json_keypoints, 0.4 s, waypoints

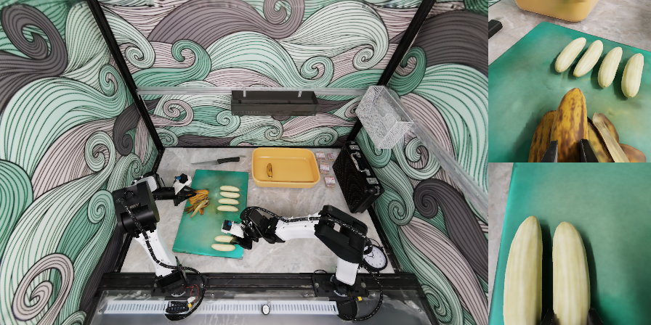R 169 108 29, 2 70 -72, 99 -11 -8, 23. L 368 299 84, 32 -82 -48, -93 -37 1, 16. Camera -134 62 892, 65 0 -76, 0 -100 0
{"right": {"points": [166.3, 23.8, 115.0, 148.1, 110.0, 30.7, 190.4, 105.2, 27.5]}, "left": {"points": [329.0, 397.7, 141.3, 351.0, 292.8, 84.5, 384.2, 306.1, 84.0]}}

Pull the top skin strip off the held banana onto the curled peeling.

{"right": {"points": [166.1, 31.7, 118.6, 151.4, 123.0, 39.5, 191.6, 118.9, 37.6]}, "left": {"points": [340.5, 406.7, 118.3, 365.2, 304.7, 57.8, 396.0, 317.8, 57.5]}}
